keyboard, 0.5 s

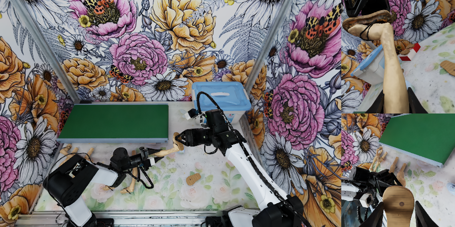R 42 634 400, -79 53 30, 61 62 50, 43. L -49 741 378, 96 1 29, 22 63 -74, 30. Camera 901, 0 76 65, 100 0 0

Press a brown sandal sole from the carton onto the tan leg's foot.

R> r1 s1 q1 z15 L> x30
